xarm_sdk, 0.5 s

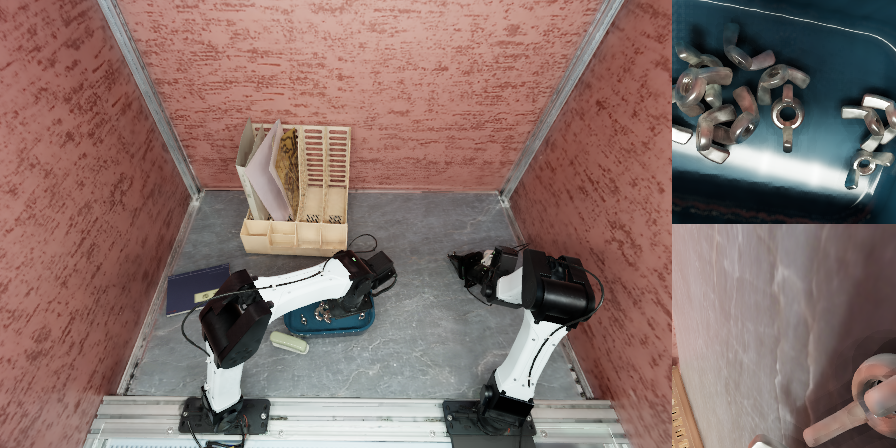R 437 -323 15, 78 37 -51, -46 -21 -86, 6. L 236 24 88, 18 5 -98, 25 -97 -1, 31. Camera -135 51 896, 63 0 -78, 1 -100 0
right.set_servo_cartesian([437.4, -322.7, 15.5, -120.4, 0.1, -64.7])
right.set_gripper_position(55)
left.set_servo_cartesian([235.9, 23.7, 88.4, -179.6, -10.9, 14.6])
left.set_gripper_position(294)

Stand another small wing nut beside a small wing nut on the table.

right.set_servo_cartesian([437.5, -323.5, 11.7, -121.6, 0.4, -65.2])
right.set_gripper_position(23)
left.set_servo_cartesian([235.9, 23.9, 88.2, -179.6, -10.9, 14.6])
left.set_gripper_position(289)
